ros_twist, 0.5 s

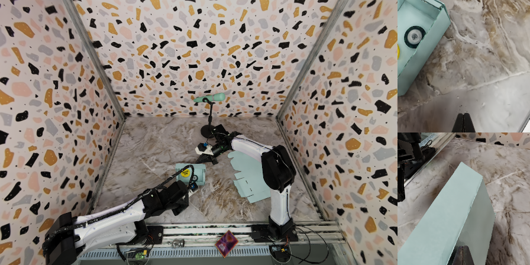R 298 42 135, -30 82 -48, 94 34 -1, 0. L 130 111 76, 34 -39 -86, -84 -53 -9, 0. Camera -129 63 868, 65 -3 -76, -2 -100 2

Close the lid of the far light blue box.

right_twist: {linear: {x: -0.031, y: -0.003, z: -0.037}, angular: {x: 0.01, y: -0.01, z: -0.12}}
right_gripper: {position: 0.000}
left_twist: {linear: {x: -0.014, y: -0.014, z: -0.001}, angular: {x: -0.04, y: -0.05, z: 0.31}}
left_gripper: {position: 0.000}
